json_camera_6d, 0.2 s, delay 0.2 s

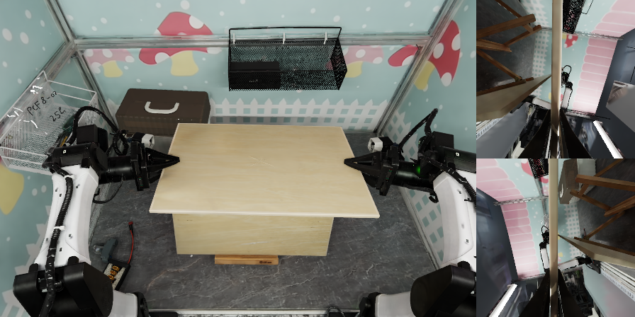R 261 14 645, -93 -18 31, 7 75 66, 9. L -151 10 650, 96 -11 26, 9 -74 -66, 10. Camera 880, 0 -64 -77
{"right": {"position": [0.261, 0.014, 0.645], "rotation": [0.350, -0.635, 0.688, 0.070, 0.751, 0.657], "gripper": 0.009}, "left": {"position": [-0.151, 0.010, 0.650], "rotation": [-0.269, -0.658, 0.704, 0.095, -0.745, -0.660], "gripper": 0.010}}

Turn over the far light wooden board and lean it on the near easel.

{"right": {"position": [0.260, 0.032, 0.653], "rotation": [0.275, -0.901, 0.336, 0.236, 0.403, 0.884], "gripper": 0.004}, "left": {"position": [-0.159, 0.023, 0.652], "rotation": [-0.211, -0.918, 0.336, 0.239, -0.382, -0.893], "gripper": 0.005}}
